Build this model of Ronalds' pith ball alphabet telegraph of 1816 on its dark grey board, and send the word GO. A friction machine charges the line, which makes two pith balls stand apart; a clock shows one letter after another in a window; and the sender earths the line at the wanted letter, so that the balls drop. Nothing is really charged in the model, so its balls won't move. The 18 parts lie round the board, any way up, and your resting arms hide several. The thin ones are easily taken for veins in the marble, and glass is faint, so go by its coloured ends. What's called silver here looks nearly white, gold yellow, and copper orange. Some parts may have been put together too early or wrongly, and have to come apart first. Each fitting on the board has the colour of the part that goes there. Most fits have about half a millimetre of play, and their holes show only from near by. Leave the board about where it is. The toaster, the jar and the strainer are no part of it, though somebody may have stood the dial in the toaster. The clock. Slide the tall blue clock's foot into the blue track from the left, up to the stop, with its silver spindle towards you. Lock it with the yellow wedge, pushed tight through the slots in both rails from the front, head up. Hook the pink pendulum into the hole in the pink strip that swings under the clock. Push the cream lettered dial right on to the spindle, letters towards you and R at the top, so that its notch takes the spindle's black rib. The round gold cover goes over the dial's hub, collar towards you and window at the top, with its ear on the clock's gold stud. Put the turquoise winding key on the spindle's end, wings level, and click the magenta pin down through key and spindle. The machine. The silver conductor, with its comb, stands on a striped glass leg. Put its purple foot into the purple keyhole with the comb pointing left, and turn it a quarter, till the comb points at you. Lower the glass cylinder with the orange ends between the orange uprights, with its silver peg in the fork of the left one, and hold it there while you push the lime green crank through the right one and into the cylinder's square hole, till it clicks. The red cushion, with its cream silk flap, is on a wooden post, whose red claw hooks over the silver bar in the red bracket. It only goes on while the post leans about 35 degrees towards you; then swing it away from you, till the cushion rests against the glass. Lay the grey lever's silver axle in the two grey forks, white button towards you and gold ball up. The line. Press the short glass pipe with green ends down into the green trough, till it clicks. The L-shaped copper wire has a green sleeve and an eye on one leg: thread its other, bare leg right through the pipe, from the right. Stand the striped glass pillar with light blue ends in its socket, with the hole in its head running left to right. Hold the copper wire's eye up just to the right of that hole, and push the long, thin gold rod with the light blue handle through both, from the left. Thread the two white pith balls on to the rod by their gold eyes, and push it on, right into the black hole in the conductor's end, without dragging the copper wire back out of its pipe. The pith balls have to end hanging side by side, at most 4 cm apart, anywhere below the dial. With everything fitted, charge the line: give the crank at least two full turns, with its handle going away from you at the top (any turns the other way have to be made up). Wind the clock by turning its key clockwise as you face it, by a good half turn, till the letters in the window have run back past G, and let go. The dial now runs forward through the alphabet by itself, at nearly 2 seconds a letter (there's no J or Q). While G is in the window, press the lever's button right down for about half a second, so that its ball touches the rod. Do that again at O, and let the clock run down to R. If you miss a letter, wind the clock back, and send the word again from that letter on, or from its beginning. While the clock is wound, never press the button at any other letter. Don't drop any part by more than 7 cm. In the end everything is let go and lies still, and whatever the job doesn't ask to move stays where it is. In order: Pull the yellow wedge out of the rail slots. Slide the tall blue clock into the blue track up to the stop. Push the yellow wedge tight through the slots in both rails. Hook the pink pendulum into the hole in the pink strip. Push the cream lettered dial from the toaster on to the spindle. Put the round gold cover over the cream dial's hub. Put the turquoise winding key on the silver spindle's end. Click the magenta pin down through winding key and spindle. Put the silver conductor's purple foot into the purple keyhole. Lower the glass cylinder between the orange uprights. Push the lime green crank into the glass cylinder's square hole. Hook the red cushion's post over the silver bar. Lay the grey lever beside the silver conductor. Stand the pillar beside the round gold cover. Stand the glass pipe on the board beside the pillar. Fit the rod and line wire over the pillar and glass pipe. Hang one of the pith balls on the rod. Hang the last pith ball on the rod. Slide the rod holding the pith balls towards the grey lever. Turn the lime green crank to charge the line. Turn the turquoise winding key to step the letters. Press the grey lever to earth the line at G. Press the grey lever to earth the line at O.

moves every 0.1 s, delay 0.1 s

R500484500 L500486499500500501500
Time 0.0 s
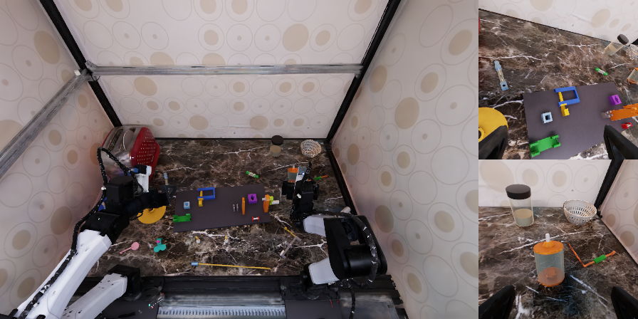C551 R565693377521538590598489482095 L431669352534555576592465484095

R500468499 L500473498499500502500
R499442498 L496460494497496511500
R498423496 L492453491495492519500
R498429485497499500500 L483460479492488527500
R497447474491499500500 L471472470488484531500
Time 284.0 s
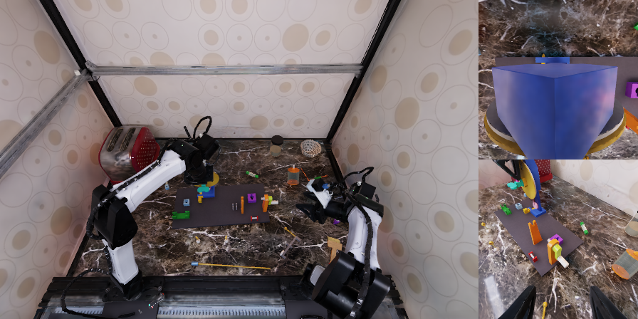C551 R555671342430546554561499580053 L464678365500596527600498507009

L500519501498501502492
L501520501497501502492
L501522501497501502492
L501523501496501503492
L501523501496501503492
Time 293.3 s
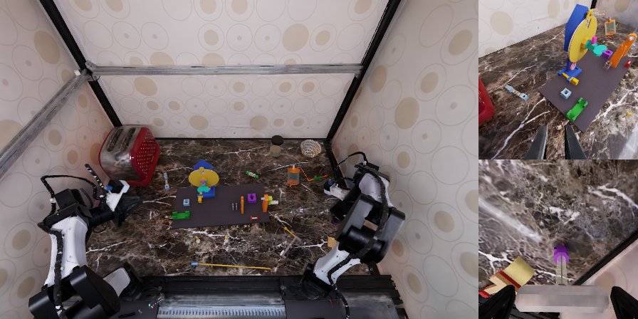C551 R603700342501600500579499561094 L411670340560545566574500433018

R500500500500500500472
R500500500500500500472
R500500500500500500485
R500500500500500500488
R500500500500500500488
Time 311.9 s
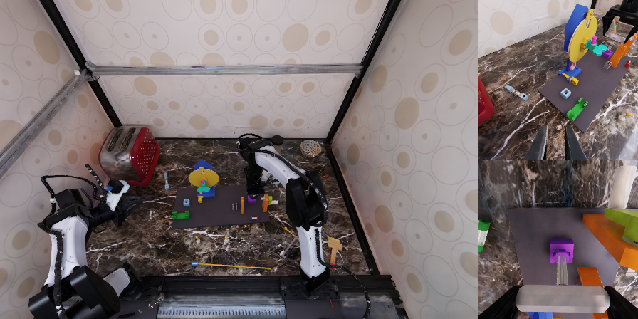C551 R513696368499600500508500400079 L411670340560545566574500433018

R501501501500493499490
R501500502500486499490
R501500502500480499490
R501499502501476499490
R500499501501473499490
R499499501501472499490
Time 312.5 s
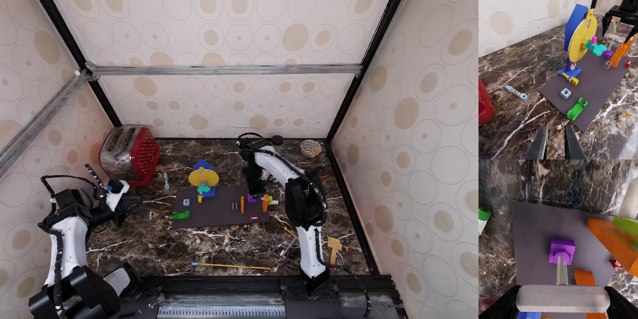C551 R513697368499600499525500403079 L411670340560545566574500433018

R499499501501471499490
R499499501501471499490
R499499501501470499490
R499499501501470499490
R499500501500470499490
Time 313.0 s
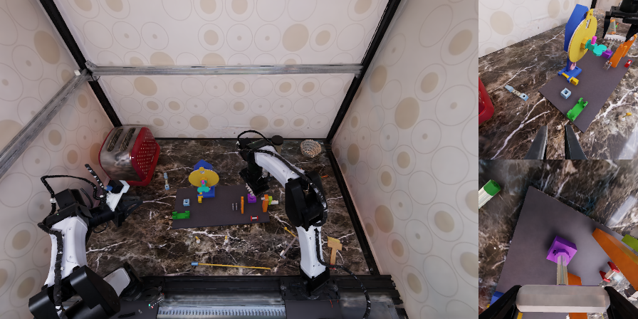C551 R513697368499600499555500417079 L411670340560545566574500433018

R499499501500471499490
R499499501500471499490
R499499501501471499490
R499500501501471499490
R499500501501471499490
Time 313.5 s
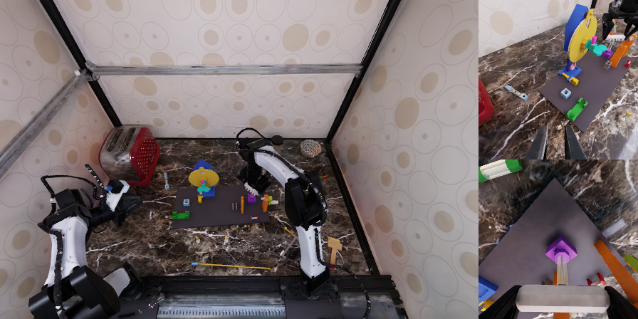C551 R513697368500600499579500439079 L411670340560545566574500433018

R499500501501470499490
R499500501501470499490
R499499501501470499490
R499500501501471499490
R498500501501471499490
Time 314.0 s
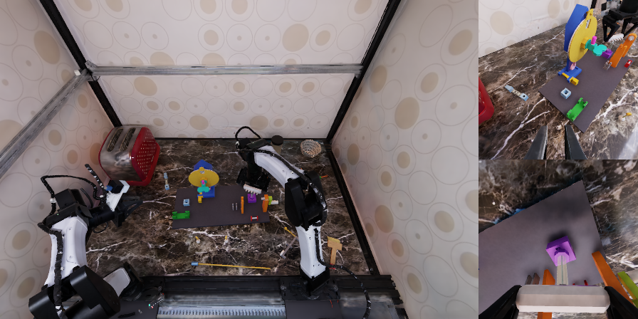C551 R514697368500600499595500469079 L411670340560545566574500433018

R499500501501471499490
R499499500501471500490
R499499500500471500490
R499499500500479500490
R499499500500486500490
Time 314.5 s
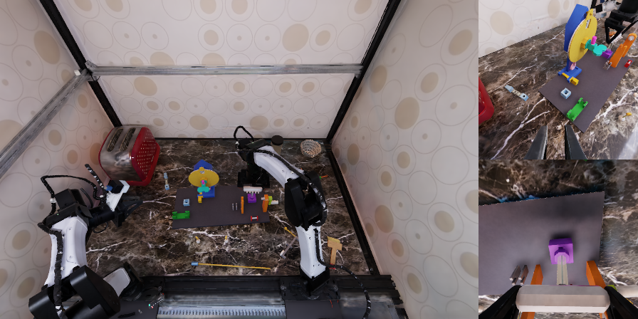C551 R514697368500600499600500501079 L411670340560545566574500433018

R499499500501492500490
R499499500501496500490
hold
R499499500500498500514
R499499500500498500510
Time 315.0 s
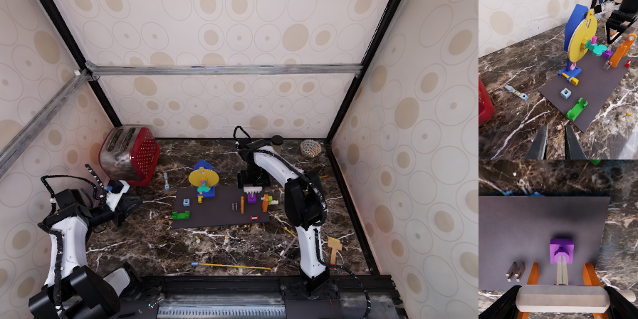C551 R514697368501600499600500509080 L411670340560545566574500433018

R499499500500499500507
hold
hold
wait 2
R500490500
R500480500
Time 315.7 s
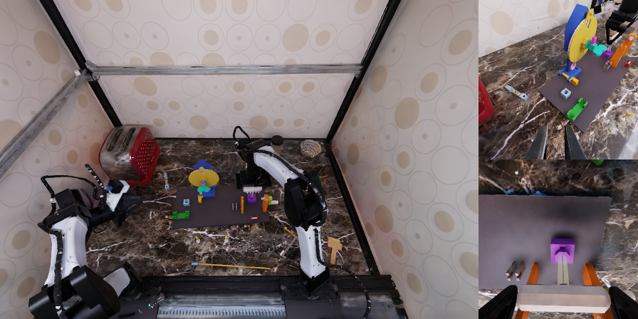C551 R513696368501600499599500510089 L411670340560545566574500433018

R500471500
R501469497
R503481494
R504493492496500498500
R504502492496501498500
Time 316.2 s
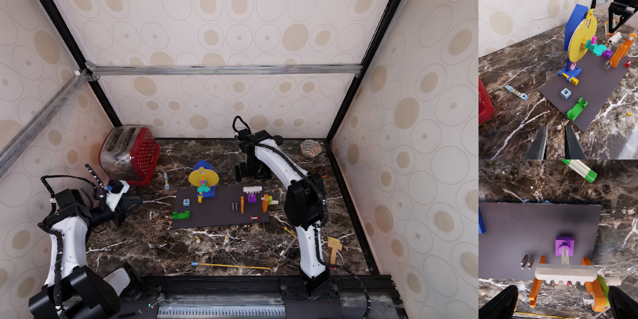C551 R512686369499600503599501510089 L411670340560545566574500433018

R503503494497501498500
R502502496
R502502497
R501502498
R501502499
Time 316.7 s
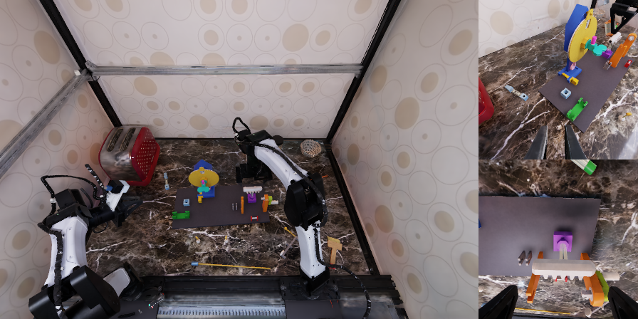C551 R513686368500600500599500511089 L411670340560545566574500433018

hold
hold
hold
hold
R506490500500499500500
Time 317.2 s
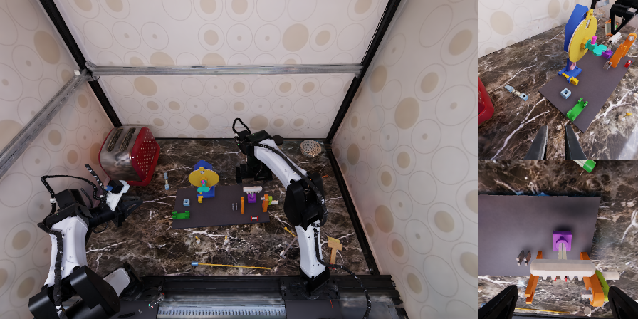C551 R513687368501600499599499510089 L411670340560545566574500433018

R511481500499498499500
R523476509500497500495
R533476517501496500495
R552488526501495500495
R563498532501494500500
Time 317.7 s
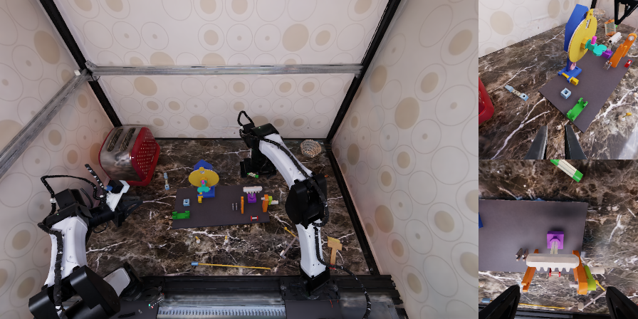C551 R519680371500600501599500511084 L411670340560545566574500433018

R569508534501494500495
R569512537503493500500
R566517539504492501500
R563520542506492501500
R555526541507493501500
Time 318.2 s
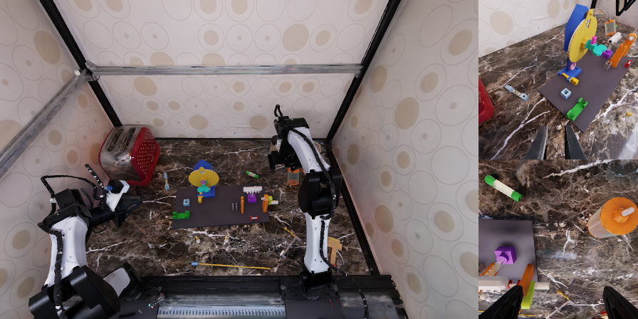C551 R547684384501600500599499510079 L411670340560545566574500433018

R548531538507494501500
R532533527505495501500
R520534518503496502500
R508523511502496502500
R502513509502497502500
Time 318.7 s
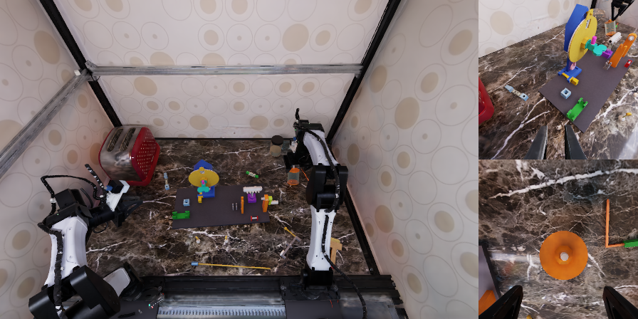C551 R564697392501600502599499512079 L411670340560545566574500433018

R500504508503498502500
R500501506503498502500
R500501505503498502500
R500501504502498502500
R500501503
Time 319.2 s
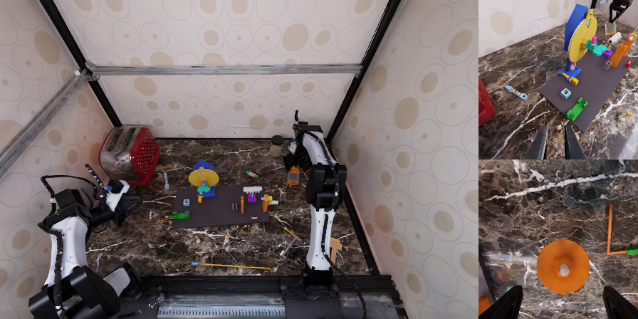C551 R564699394501600503599499514079 L411670340560545566574500433018

hold
hold
hold
hold
hold
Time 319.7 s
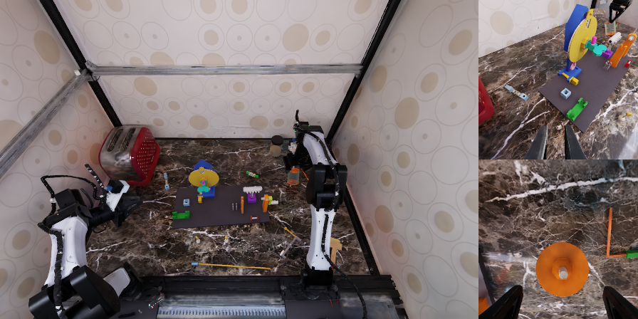C551 R564699394500600504599499515079 L411670340560545566574500433018

hold
R500507500500502500500
R500516501499503500500
R499522501499503500500
R498522502
R497521502
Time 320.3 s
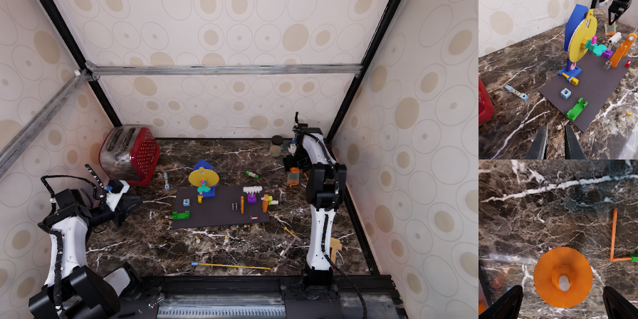C551 R564703394500600503599500515079 L411670340560545566574500433018

R498515503
R498512503
R498512502
R498513500
R498514500
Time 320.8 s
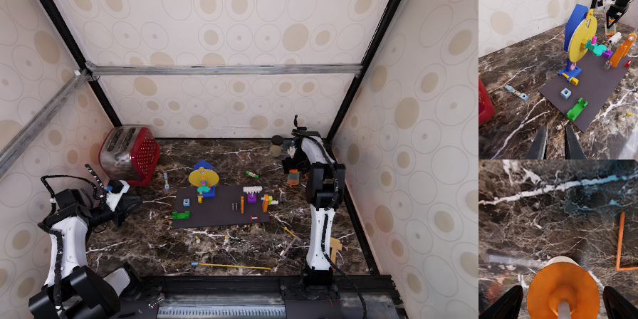C551 R564707395500600504599500514079 L411670340560545566574500433018

R498514500
R498512500
R498510499
R498507499
R498505499
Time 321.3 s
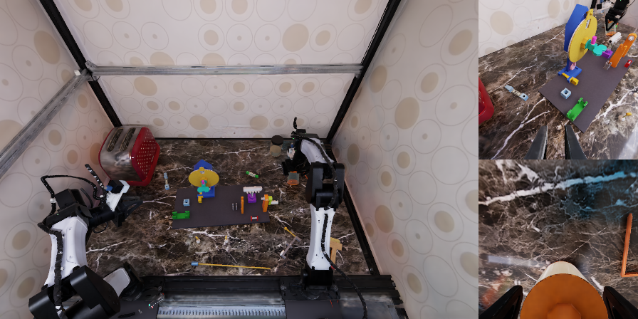C551 R564710395500600504599500514079 L411670340560545566574500433018

R498504499
R498504498
R499504498
R500503498
R500502499
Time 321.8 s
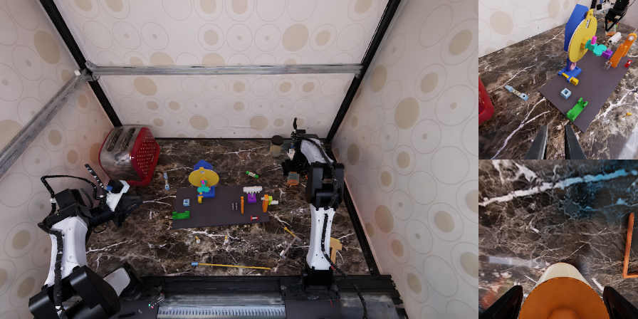C551 R564711395500600503599500513079 L411670340560545566574500433018

hold
hold
hold
R500500500499500500461
R500500500499500500461
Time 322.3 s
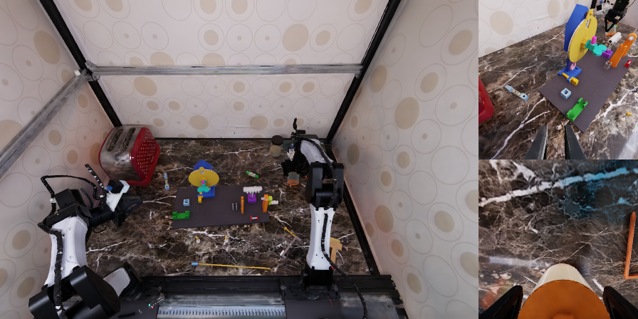C551 R564711395500600503599500512070 L411670340560545566574500433018

R500500500499500500479
R500499500500500500487
R500499500500500500487
R500499500500500500487
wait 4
R500488497498499500490 L508499501507503503513
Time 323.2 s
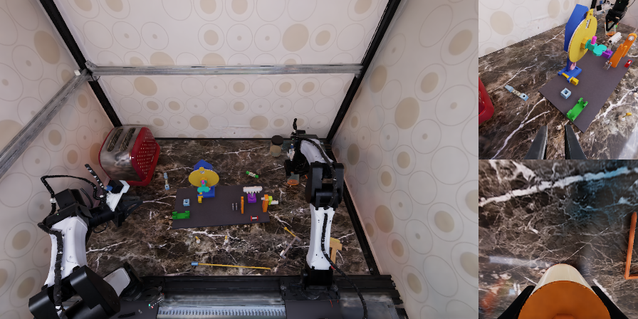C551 R564711395500600503599500512054 L411670340560545566574500433018

R499476493497499500490 L517497502514506506513
R494463490498495502490 L537496497522509509521
R490454486499491504490 L553493494527510511514
R479444474501485508490 L560491491530510512518
R471432464503480510490 L557488494531508511511
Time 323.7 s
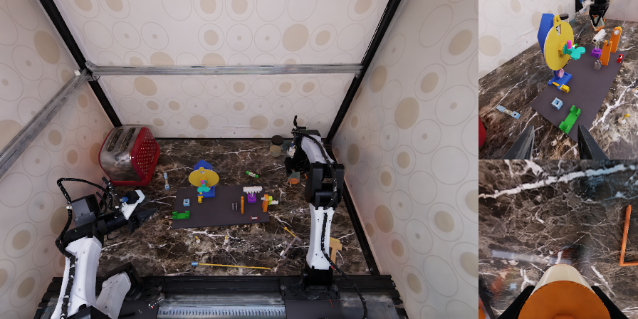C551 R563705393498600498599502515054 L427671335566538565562522425047

R461425452506475513490 L550486499530504510514
R455426444507473514490 L546486503530501508509
R452440436506471515490 L545481504532500507513
R450453434505470516490 L545477506534499505509
R449466431504469517490 L551474504536500503515
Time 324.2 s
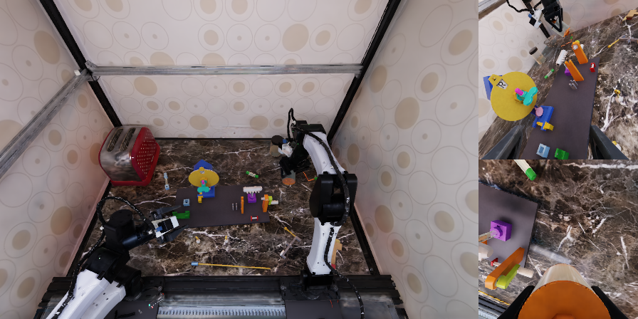C551 R549683375484599500590514542054 L455672325579526555535555424069

R448472431505469517490 L558474503537502502510
R447478431505469518490 L563477502536503502508
R447482431506469519490 L565474502536505501500
R447489432507469520490 L566472505535505499500
R447494433507469520490 L570466507534507496500
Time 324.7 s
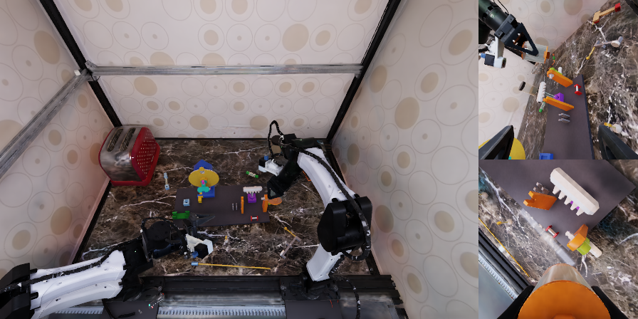C551 R531677348468594491564529571054 L482679318586526543507579439084

R456497445506473518490 L563464512528505494500
R465498456505476516490 L554468515522504493500
R479497476505485512490 L532469513515501492500
R487495488505491510490 L516473510511499492500
R492492496505495508490 L506476506508498492500
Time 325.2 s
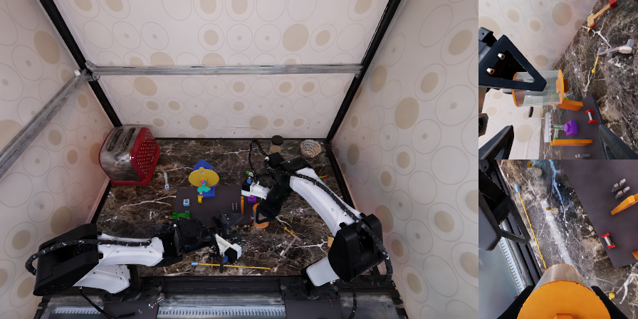C551 R518678329460589481537535586054 L502679320589522539496590457084

R494492497505497507490 L504479506506498493500
R495492496504497506490 L504481505505498494500
R495492496504498506490 L503483505504497494500
R496493496503498505490 L503485505503498495500
R497496497502498503490 L502489504502498496500
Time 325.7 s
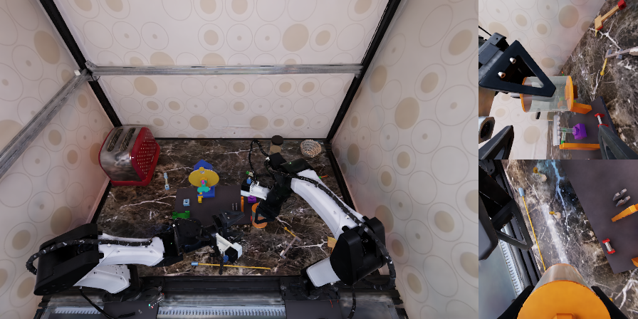C551 R517677328456588483534534588054 L503676321590517540500592461084

R498500499 L501494503
L500499502
L500502501
L500502500
hold
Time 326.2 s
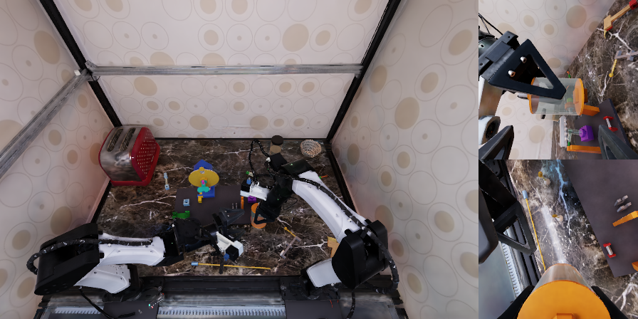C551 R516676328454587483531533589054 L504673322590513542503593463084

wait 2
L505501502
L510502504500499502500
L514503506
L515504506
L512506506500498502500
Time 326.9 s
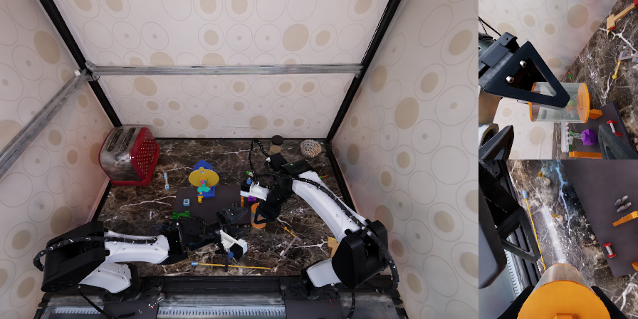C551 R516676328454587483531533589054 L507673323590513542504593463084

L510506506
L508504506
L505502505
L505501504
L505501503
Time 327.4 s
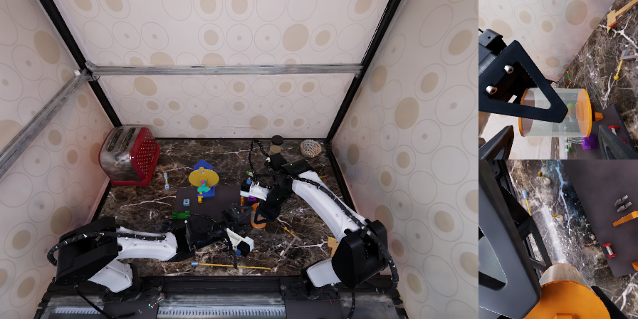C551 R516676328454587483531533589054 L511675325589515543502593463084

L507500504
L507501504
L505500503
L502500501
hold
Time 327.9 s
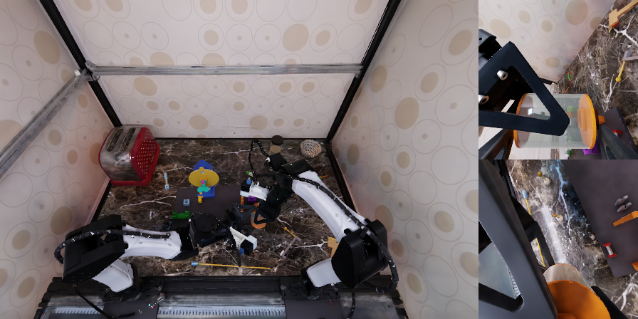C551 R516676328454587483531534589054 L514675326589515543502593463084

hold
hold
L500500501500500500471
L500500501500500500471
L500501500500500500485
L500500500500500500489
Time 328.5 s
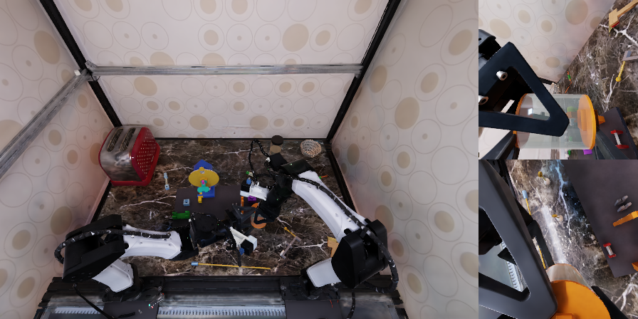C551 R516676328454587483531534589054 L514675326589515543502593463067

L500500500500500500489
L500500500500500500489
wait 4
R501500500500501500514
R500500500500500500512
R500500500500500500509
hold
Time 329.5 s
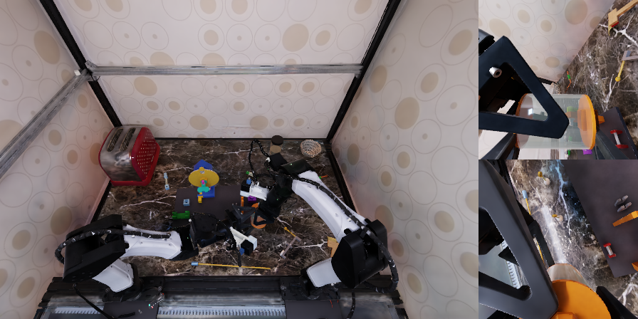C551 R516676328454587483531534589065 L514675326589515543502593463067

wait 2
R506490502
R512480504500501500500
R516471506
R518467507
R513477501
